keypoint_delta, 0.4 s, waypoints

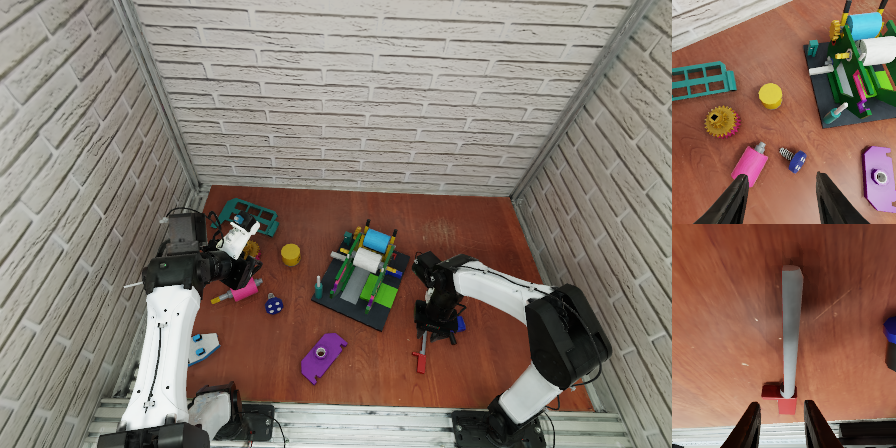R 263 857 307, -10 96 -25, 97 3 -24, 33. L -173 656 400, 38 73 57, 84 0 -55, 49. Camera 905, 3 79 61, 100 -4 0

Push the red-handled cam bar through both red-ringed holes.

R502496500510502499502499502 L500500500504500498497500503
